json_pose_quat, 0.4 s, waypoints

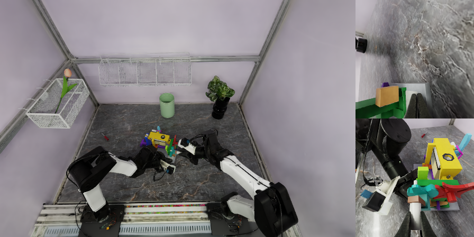R 241 -81 156, 24 84 -49, 96 -26 2, 14. L 260 -18 24, 34 -75 -57, -66 25 -71, 0. Camera -117 -55 878, 63 -1 -77, -2 -100 0
{"right": {"position": [0.241, -0.081, 0.156], "rotation": [0.299, -0.684, -0.529, -0.404], "gripper": 0.014}, "left": {"position": [0.260, -0.018, 0.024], "rotation": [0.022, 0.404, -0.790, 0.462], "gripper": 0.000}}

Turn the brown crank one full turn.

{"right": {"position": [0.229, -0.078, 0.147], "rotation": [0.305, -0.686, -0.528, -0.398], "gripper": 0.008}, "left": {"position": [0.256, -0.011, 0.013], "rotation": [0.023, 0.419, -0.795, 0.438]}}
